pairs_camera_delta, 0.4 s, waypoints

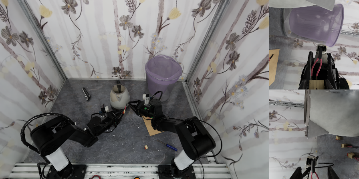R -25 100 824, -85 -27 45, 18 66 73, 35. L -79 143 799, 73 -50 46, -9 -74 -67, 21. Camera 864, 2 -65 -76

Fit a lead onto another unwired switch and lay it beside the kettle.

R: position x=+39 y=+11 z=+7 rotation rx=-6.6 ry=+8.0 rz=-0.7 grip=+1 | L: position x=+3 y=+11 z=+15 rotation rx=+4.5 ry=-15.1 rz=+7.7 grip=-21
